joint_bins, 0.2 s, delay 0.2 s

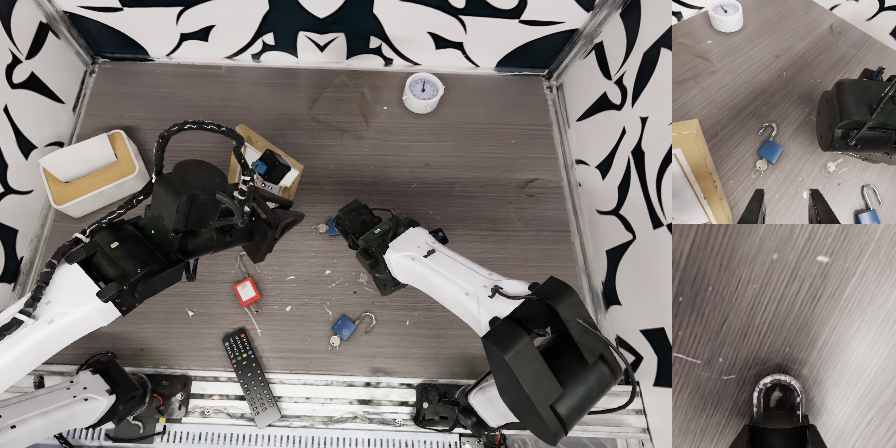R joints 39 100 59 -51 14 103, 245 -158 23, 13 -20 -97, -90 -44 -3, 31. L joints -40 75 60 -20 12 0, 281 22 224, 45 -67 -59, -76 -64 14, 27. Camera 66 -47 777, 34 0 -94, 3 -100 1

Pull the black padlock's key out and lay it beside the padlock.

128 128 128 128 128 128 0 128 127 127 129 128 128 76
